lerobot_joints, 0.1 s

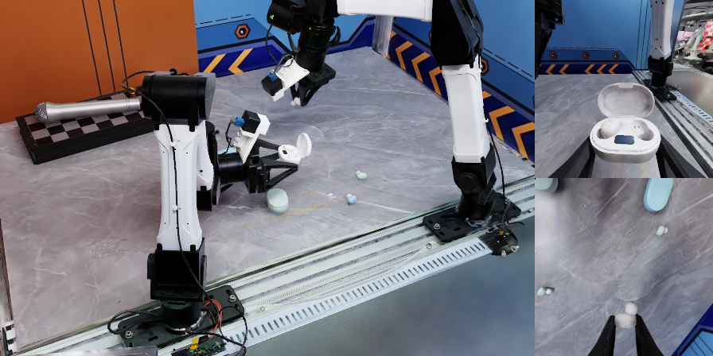R joints 34 109 101 -71 4 -73, 340 -88 157, 20 6 -98, 94 28 21, 19. L joints -28 112 25 83 70 2, 208 13 108, -15 -99 -2, -99 15 4, 57. Camera -623 446 790, 71 -34 -61, -42 -91 0
{"right_j1.pos": 33.9, "right_j2.pos": 109.0, "right_j3.pos": 100.9, "right_j4.pos": -71.2, "right_j5.pos": 3.9, "right_j6.pos": -73.0, "right_grip.pos": 21, "left_j1.pos": -28.2, "left_j2.pos": 112.5, "left_j3.pos": 25.2, "left_j4.pos": 82.9, "left_j5.pos": 70.4, "left_j6.pos": 1.9, "left_grip.pos": 62}

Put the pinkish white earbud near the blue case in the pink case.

{"right_j1.pos": 38.7, "right_j2.pos": 103.3, "right_j3.pos": 98.2, "right_j4.pos": -72.6, "right_j5.pos": 11.4, "right_j6.pos": -75.8, "right_grip.pos": 16, "left_j1.pos": -28.1, "left_j2.pos": 115.3, "left_j3.pos": 26.5, "left_j4.pos": 82.5, "left_j5.pos": 72.0, "left_j6.pos": 3.8, "left_grip.pos": 50}
